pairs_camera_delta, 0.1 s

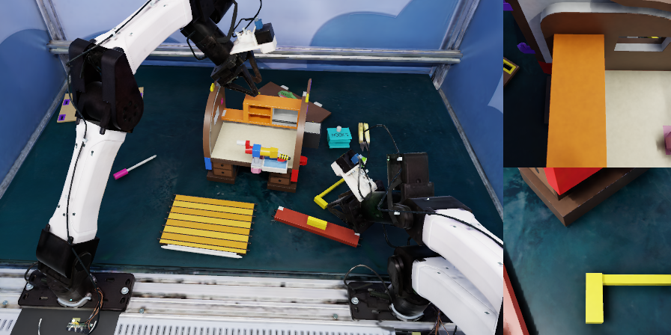R 186 77 798, -51 3 86, 76 -46 47, 31. L 6 -184 828, 68 58 45, -18 73 -66, 51. Camera 686, 0 -68 -74

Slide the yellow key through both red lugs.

R: position x=-7 y=+0 z=+12 rotation rx=+0.3 ry=+0.6 rz=+0.1 grip=+1 | L: rotation rx=+0.0 ry=+0.0 rz=-0.1 grip=+1
